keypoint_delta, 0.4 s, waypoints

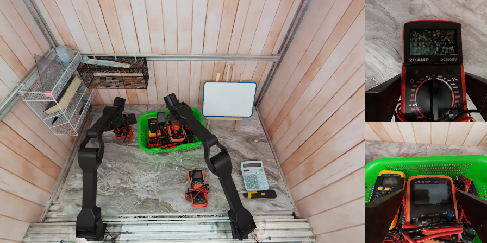R -52 765 640, -19 80 57, 98 10 18, 86. L -377 872 669, -21 91 36, 92 6 38, 82. Camera 907, 0 78 63, 100 0 0

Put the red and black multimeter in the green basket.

R497459485509494516501485516 L500461499462494490536499521
